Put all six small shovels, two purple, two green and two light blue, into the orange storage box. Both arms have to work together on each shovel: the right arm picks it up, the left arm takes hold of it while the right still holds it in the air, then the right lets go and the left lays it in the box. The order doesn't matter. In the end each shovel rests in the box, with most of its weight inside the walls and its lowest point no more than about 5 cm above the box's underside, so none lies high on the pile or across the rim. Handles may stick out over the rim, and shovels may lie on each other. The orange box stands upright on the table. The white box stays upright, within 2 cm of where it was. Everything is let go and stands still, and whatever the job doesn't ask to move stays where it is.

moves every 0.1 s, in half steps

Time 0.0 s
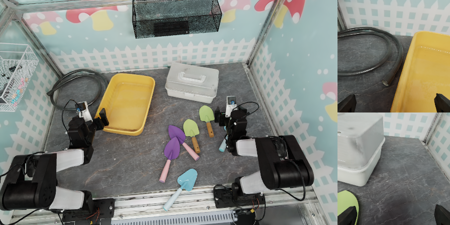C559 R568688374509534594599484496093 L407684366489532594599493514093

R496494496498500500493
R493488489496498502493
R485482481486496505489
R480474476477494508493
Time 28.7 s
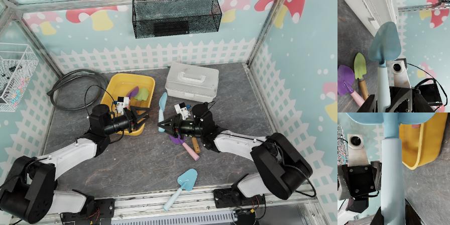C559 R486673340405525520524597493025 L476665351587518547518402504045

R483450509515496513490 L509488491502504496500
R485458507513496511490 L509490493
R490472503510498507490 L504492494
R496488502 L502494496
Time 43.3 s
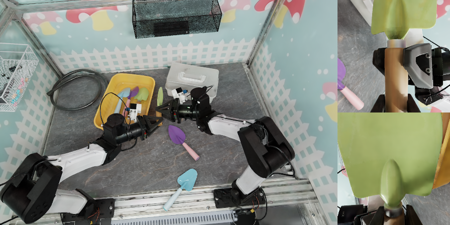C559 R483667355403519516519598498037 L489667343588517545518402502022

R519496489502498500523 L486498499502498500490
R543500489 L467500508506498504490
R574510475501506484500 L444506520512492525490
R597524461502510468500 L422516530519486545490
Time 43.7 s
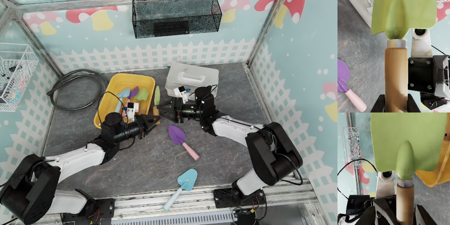C559 R488661353403518517519598502049 L485668346585521548523403502022

R598538447506510450500 L417520534523486564490
R593562439505508438500 L421518536528488576490
R589596434502506420500 L425532535524494584490
R593608433503504408500 L424546530519496590490
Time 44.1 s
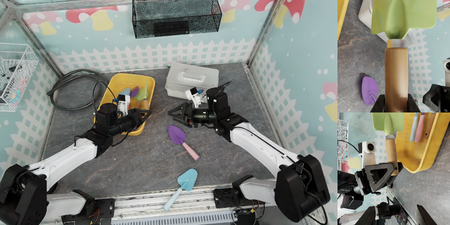C559 R500660344410537523540591512049 L474668353571539558552415493022

R596606427508494396500 L422554526513502593490
R598604419510484386500 L422558526509506595490
R595608415511472382500 L422562526503512596490
R600612415509466380500 L420568524497516598490
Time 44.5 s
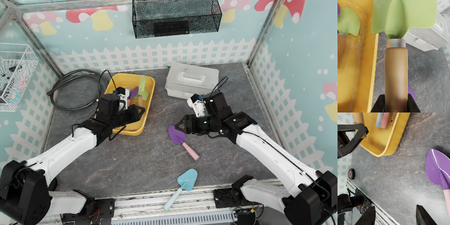C559 R509666333433570523574562526049 L465673360551561561582445487022

R602612419507460380500 L420568520493522596490
R604606425507454382500 L420566518489526593490
R597600441504454394500 L425564515486526583490
R592596453501456404500 L429560511485526573490
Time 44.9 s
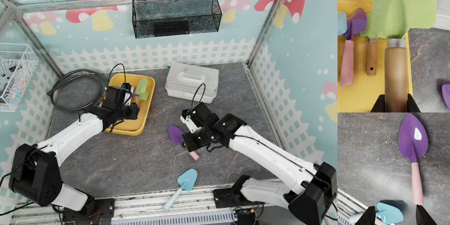C559 R517677322466593516584522549049 L457681366528579555596481479022

R583582468499470428500 L440550504486520553490
R570570477498480448500 L448540498489516535490
R559556484495490462500 L464524493492510522490
R551548484492494469500 L476512494495506512490
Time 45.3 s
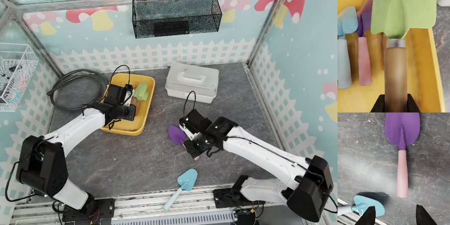C559 R521683320481597516582506557049 L451686367517585550596496473022

R541538487492496475500 L486506493495504508490
R539536485492498477500 L488506493496504506490
R539536485492498477500 L488504493496502506490
R537536485492498477500 L488504493496502504490
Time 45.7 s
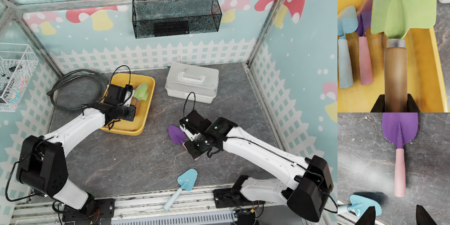C559 R523684320484597516581504558049 L450687367516585550596498472022

R533530486491498481500 L490504495
R523518492493500487500 L492502495
R512508495497500492500
R506502498
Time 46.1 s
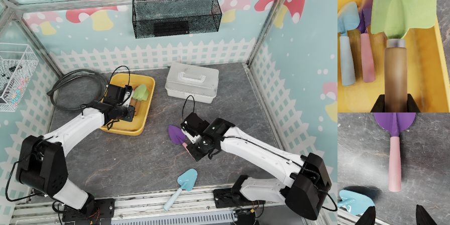C559 R526687318491599513581500559049 L449687366515586548596499471022

hold
hold
hold
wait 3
R494534506 L499528508502502498490
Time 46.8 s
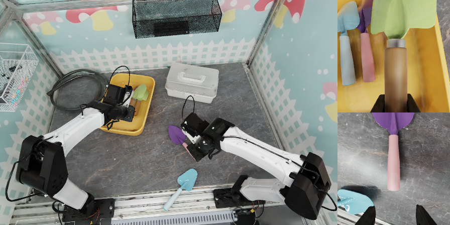C559 R527687318492599513581499559049 L449687366515586548596499471022

R491570513 L499558514504506498490
R489598515 L499584520504506498490
R484604521 L501604516500508500490
R478572526507500511500 L507580515500506498490
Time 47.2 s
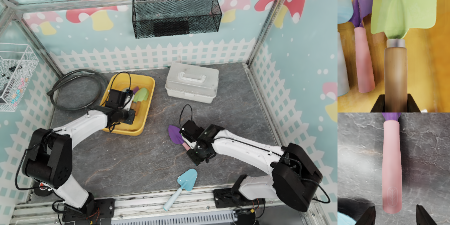C559 R528703317497600509581497559049 L448699368515587547595500470022

R474546528509500513500 L511550515504506496490
R474518526509500513500 L511522513506504496490
R479508518507500511500 L508516507506502496490
R487504509503500508500 L504520498
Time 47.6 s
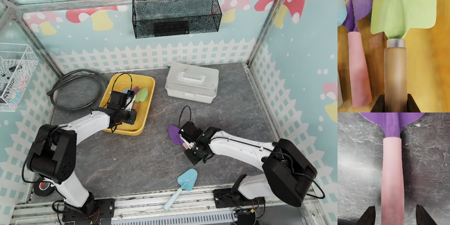C559 R526707320493599512581498559049 L449701371517585550595499469022

R494504504502500506500 L502524494
R496504502500500504490 L503522492
R496502502500500504491 L503520490
R496502502500500504488 L503520490
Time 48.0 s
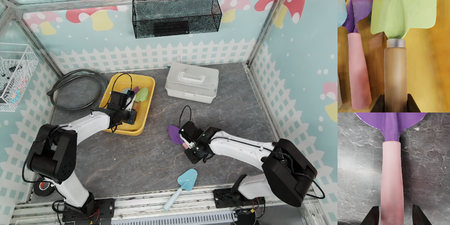C559 R525707321492599513581498559039 L449701371517584551595499469022

R498502500500500502492 L503522490
R498502498500500502462 L503522490496502500520
R498500498500500502466 L503520490496502500520
R498478500500500500476 L501502486496502500517
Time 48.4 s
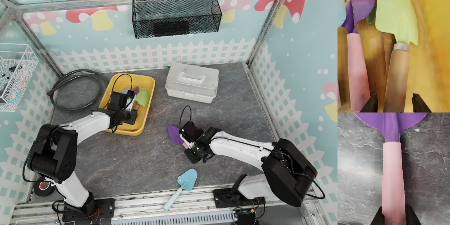C559 R525707321492599513581499559024 L449702371517584551595499469040

R498458500500500500476 L499484480
R485404507503514518476 L500432466496498494500
R469356518505528538490 L501382454499496488500
R452338531507544563490 L512346449505486462500
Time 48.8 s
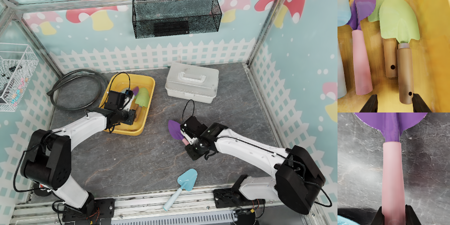C559 R523695323483597516584506553024 L449693368520583552595496469040

R444350532502554576490 L522342451507476438500
R438384528492556586490 L534374450500472420500
R425398533487554593490 L536410448490472411500
R408404545486548603490 L546438451483478404505
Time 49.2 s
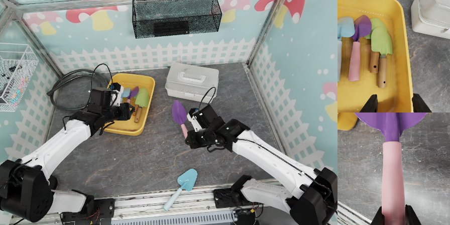C559 R516679327452585524587541528024 L452673361541570559591463480041

R398408549484542609490 L555440460483484401505
R392416552484532609490 L565436467484490397505
R388410556486522611490 L570430469484494397500
R387412558490512604490 L579432468482504396500
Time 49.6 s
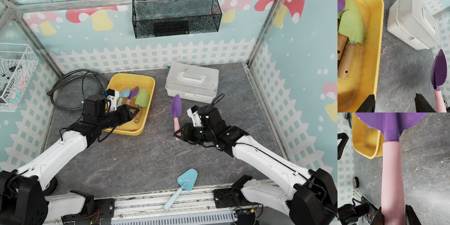C559 R503676332424560527563578504024 L460670356565551557565425493047

R389414558493506596490 L585434468479510398500
R400418551498500582490 L585442468480516412500
R411418544505496573490 L584452470481518424500
R430420529510494559490 L568462477488518445500
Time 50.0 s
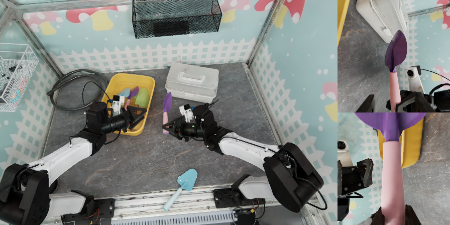C559 R490676340411536526536593493024 L472667351583527549531405502047

R445424518513494547490 L549468482491514459500
R465430507513496535490 L529468490498508474500
R478440504514496525490 L517472493501504484500
R484452501513496517490 L511482493501504492500
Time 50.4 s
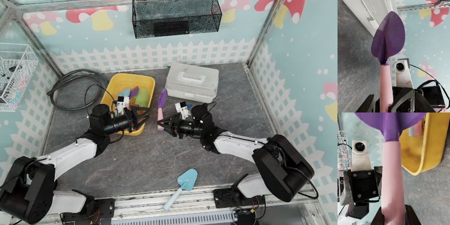C559 R486671342407524526524597495024 L476664351587518546519402502047

R488462499511496513490 L507492492498504496500
R488468499509498511490 L507496492
R488470499509498511490 L507496492
R490474499507498509490 L506496494
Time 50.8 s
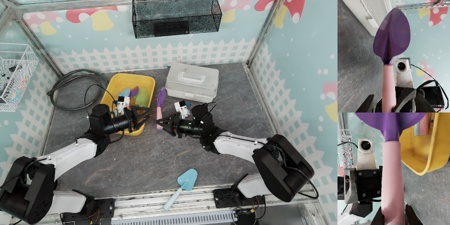C559 R485669342406521526521598497024 L477664350587517545518402503047

R494482502506500506490 L504496494
R498490502 L502496498
R498494502
hold
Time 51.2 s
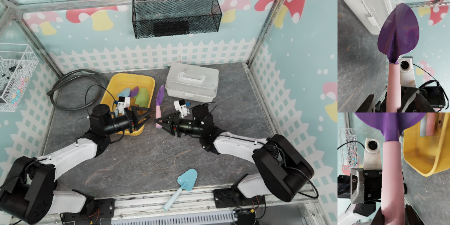C559 R484667342405518526518598499024 L477664350588517545517402503047

hold
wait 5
L519500513502500498500
L538502527504500498500
L553504540
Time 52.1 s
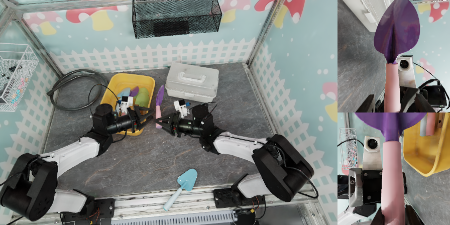C559 R484667342405518526518598499024 L481664350589516542517401503047

L554504552506494498500
L539500545506490498500
L525498538504490498500
L508496527504490498500
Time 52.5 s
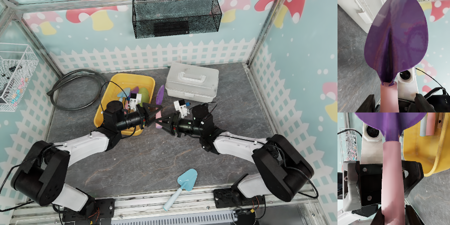C559 R484667342405518526518598499024 L488665354589516542517401501047

L502498524502492500500
L501502520502492500460
L501504518500494500460
R500506498 L501498514502496498472
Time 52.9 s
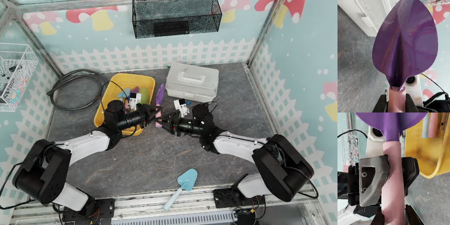C559 R484666342405517527517598500024 L488666356588517544517402503019

R500508496 L501492510504498498481
R500508496 L502496506502498498481
R500508496 L502498502502500500481
R500508496 L500502498
R500508496 L501504492
R502508498498498496526 L500504494
R502508498498498498526 L502504494
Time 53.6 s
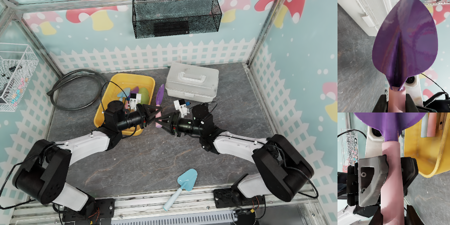C559 R484667342405519527519598498037 L488666355588517544517402503019

R519502487500498498522 L490502497
R536488481 L476504504
R547486455517490487500 L449506512509492515490
R555488438528482474500 L427506517516486527490
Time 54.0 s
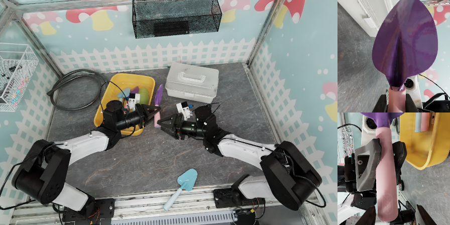C559 R488666337405522524523597500048 L485667356587518545519402503019

R546498421541470459500 L416508518521482540490
R539520411544462445500 L416514518524480550490
R527532406549452437500 L420528520522480556490
R521534399555444434500 L422534524518482561490
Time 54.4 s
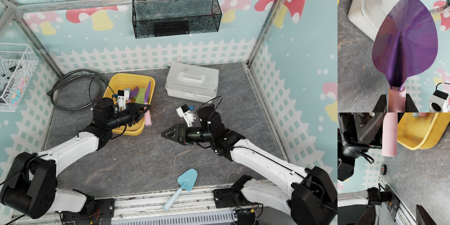C559 R493665324409540512542587527048 L474667358578530555538408495019

R523538401559438434500 L422530528517484563490
R525542408561434434500 L424522528517486565490
R524542416563430438500 L424522524517490567490
R524540422562428442500 L424524522513492569490
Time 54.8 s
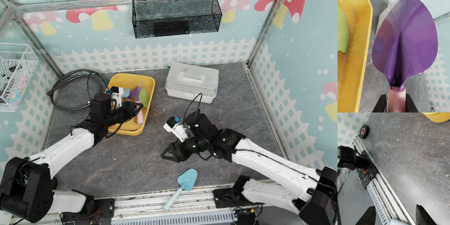C559 R493668307424564495546560566048 L464670363564546562563423491019

R521544427560426444500 L424526522511494569490
R521542433558424448500 L424526521507496569490
R517538439556422452500 L424530519503500570490
R516534445555420456500 L424534519499502570490
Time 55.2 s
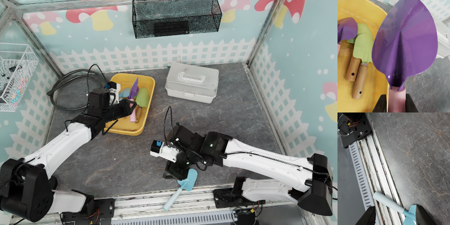C559 R494674293447584486522530593048 L456670366548559565583445488019

R514532449553418458500 L424544519495504572490
R512532451549416461500 L423550516491506572490
R509532455545414463500 L423552514489510569490
R509534457543412463500 L421550512487512569490
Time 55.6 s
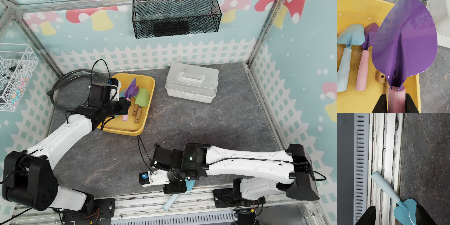C559 R494679281472595486480508598048 L448675370531572562595472485019

R509536459541410463500 L425550511485512563490
R509536459537410465500 L429548509486512557490
R508536469532418468500 L439542506489508541490
R510536475526426472500 L450534502492504527490
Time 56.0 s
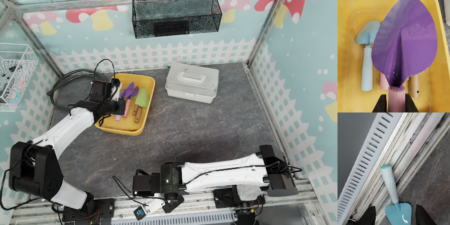C559 R493685272494600494438501579048 L440680372518580557598493480019

R511532487520450479500 L464522499495502518490
R509528493513470487500 L474516500495500512490
R506516500508486495500 L480514499495500510490
R504510506506494496500 L480514499495498508490
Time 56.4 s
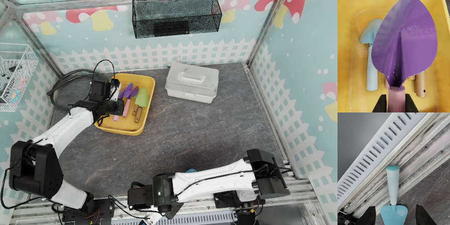C559 R494688269500600499425501567048 L439681372516581557598496478019

R503508508 L480514499495498508490
R503508508 L482514499496498506490
R504508506 L484512497496498506490
R504508506 L490508497
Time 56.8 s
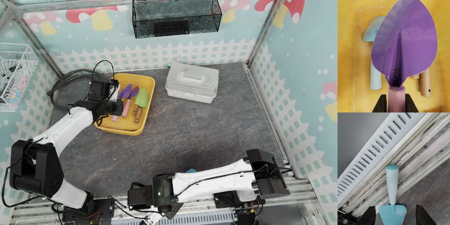C559 R493688269500600500425500566048 L437682372514582556598498479019

R504508504 L496504498
R504506504
R504504502
R504504502
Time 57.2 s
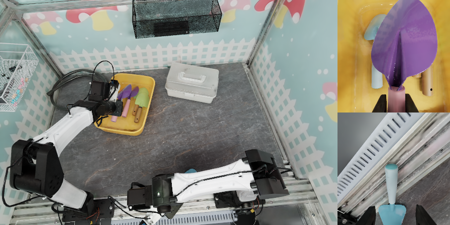C559 R494689270501600501425500566048 L436683372513582556598499479019

R504504500
R504504500
hold
hold
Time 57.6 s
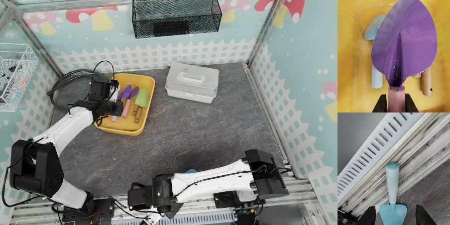C559 R494689270502600501425501566048 L436683372513582556598499479019

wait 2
R498536496 L504532506500496498490
R497572490 L507566511
R495598488 L509592515500494498490
R485600485 L509604515500492498490
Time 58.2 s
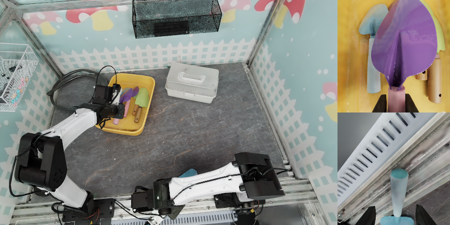C559 R497701269507600502424504565048 L436693372511584553598499480019

R475572486497502510500 L507572519506494496490
R469546490497504514500 L509538521510496497490
R471520492497504514500 L511510519512496495490
R478508492497504510500 L509500515510498497490
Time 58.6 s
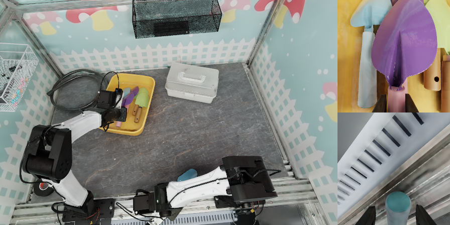C559 R495709269503600502424502565048 L436701375511583555598499482019

R486502493498502506500 L508504507506498496490
R492502493 L508510501
R494502494498502502491 L506510496
R496500494498502502491 L506510494
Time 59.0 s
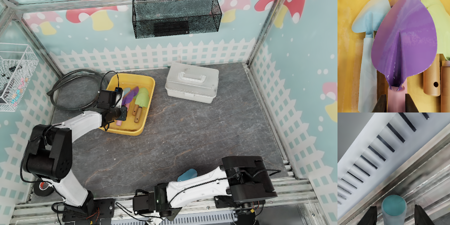C559 R494709269502600501424500565043 L436700376511582557598499482019

R498502494498502500487 L507510492
R498502494498502500492 L507510492
R500500496498502500463 L504508494498498500523
R500498496498502500467 L504502498500498500523
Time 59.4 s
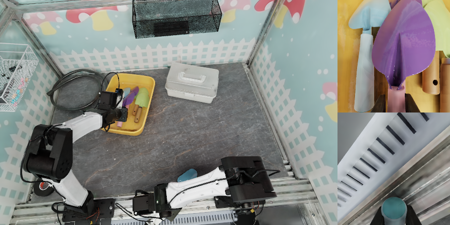C559 R494709268502600501425500566025 L437701375511582556598498483031

R500480500498500500476 L500486496500500500519
R500460500498500500476 L499474490
R499412520491500511476 L500432476498500498500
R493364540486500527490 L505388462500498494500
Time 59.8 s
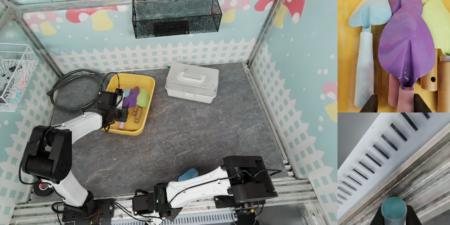C559 R494705269501600499425501566024 L437699373511582555599498483040

R486338575478498555490 L519354457506496470500
R485334601477492572490 L531346456510494447500
R488364613486484583490 L542378451501494430500
R490396612498476586490 L550408450494498419500
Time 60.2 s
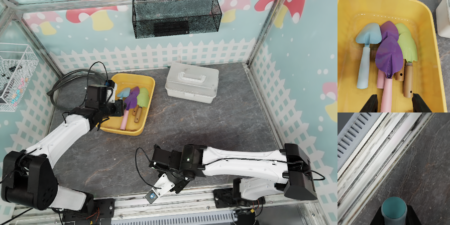C559 R493681288466593491433482572024 L441676369527572563596477486040

R480418607515470589490 L556434448488502415500
R464418612529468594490 L562446446484506413500
R451416617549466596490 L572444453485512411506
R445412620563468597490 L575436459487516409506
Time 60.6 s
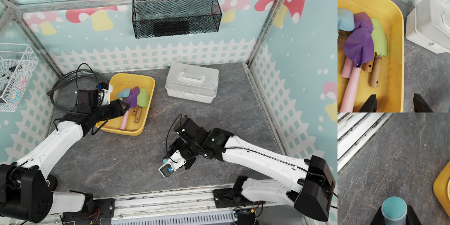C559 R493676307434575495442453567024 L449671363553561559579440490044

R445416620576470590490 L581438462485522411505
R445412620584474584490 L585440460482526412500
R445414618591478575490 L591442459480532416500
R447422614591482567490 L597450457476538420500
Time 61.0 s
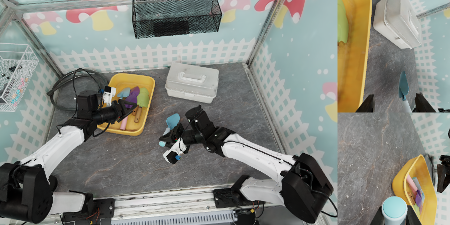C559 R488673325414550508459421545024 L460666358578539548548413493047

R454428601588486557490 L595466457475540432500
R459426591583490548490 L593474457476542442500
R469424568571492539490 L571474463485534457500
R476428550560494532490 L550472472492526469500
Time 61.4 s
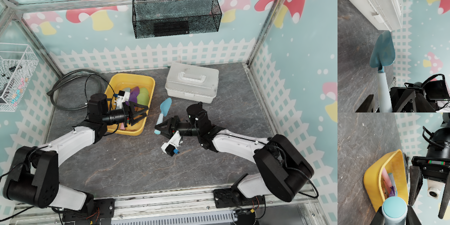C559 R483672337407532516472406521024 L474667354592522531523403501047

R486434531544496525490 L526472480499516482500
R493444520535496519490 L513476485503512488500
R497452514525498514490 L507486486502508494500
R499460512521498512490 L505492486500508496500
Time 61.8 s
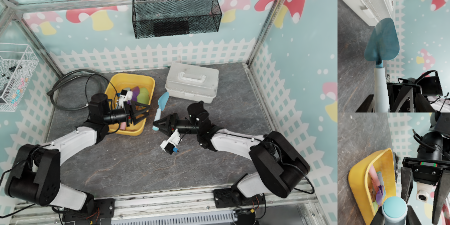C559 R481669339405525517477404512024 L476664353594517529518402500047

R499464510519500509490 L503496486500508498500
R501466510517500509490 L503496488500508498500
R501470508515500509490 L503498490500506498500
R500476506512500507490 L501498492
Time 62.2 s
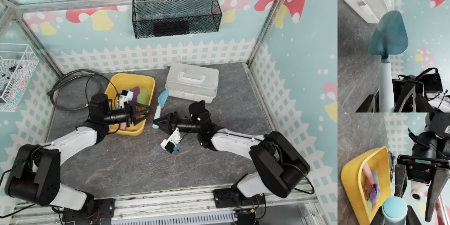C559 R482666340404521518480402507024 L476663352595516526517401500047

R500484502508500505490 L500500496
R500490500
R500494500
hold
